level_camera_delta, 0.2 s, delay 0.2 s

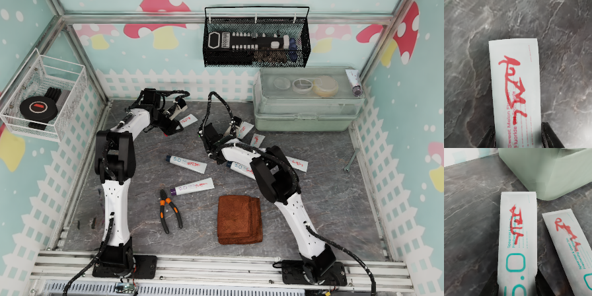R 58 928 664, 41 58 70, 87 -2 -49, 29. L -191 919 730, 44 81 38, 66 -1 -75, 33. Camera 970, 0 83 56, 100 0 0

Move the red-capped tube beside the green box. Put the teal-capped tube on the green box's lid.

R506464479500502503489 L508486499499497500487
